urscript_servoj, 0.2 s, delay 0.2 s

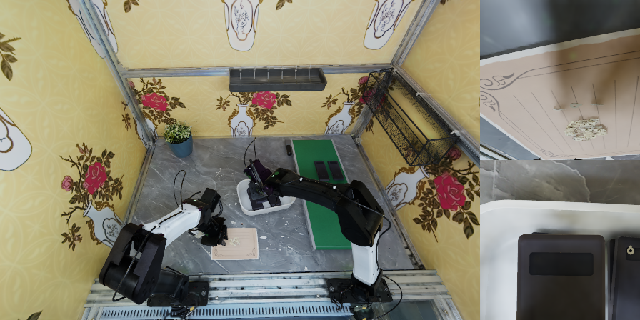R joints 46 115 87 -37 15 29, 359 10 95, 47 11 -88, 24 -97 0, 47. L joints -23 82 39 -45 25 -98, 168 154 48, -12 -40 -91, 96 -28 -1, 19. Camera -119 85 871, 64 0 -77, -2 -100 -2
servoj([0.8056, 2.0157, 1.5188, -0.6460, 0.2603, 0.5128]) # right
rq_move(127) # right
servoj([-0.3969, 1.4239, 0.6802, -0.7779, 0.4321, -1.7161]) # left
rq_move(203) # left

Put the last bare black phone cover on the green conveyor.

servoj([0.6829, 1.8129, 1.3256, -0.6463, 0.2380, 0.4532]) # right
rq_move(246) # right
rq_move(200) # left
